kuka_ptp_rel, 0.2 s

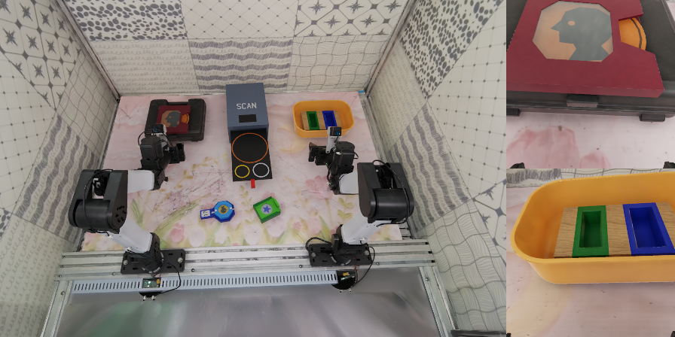R joints -2 90 23 44 -6 2, 390 -303 81, 91 7 -42, 4 -100 -7, 90. L joints -4 90 32 29 -1 -5, 407 278 83, 86 -5 -52, -1 -100 8, 84. Camera -187 -10 941, 49 -2 -87, -4 -100 0

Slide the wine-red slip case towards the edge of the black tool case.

L: PTP_REL {A1 0.34, A2 3.67, A3 11.86, A4 -9.69, A5 -0.18, A6 0.42}
L: GRIP(76.2)
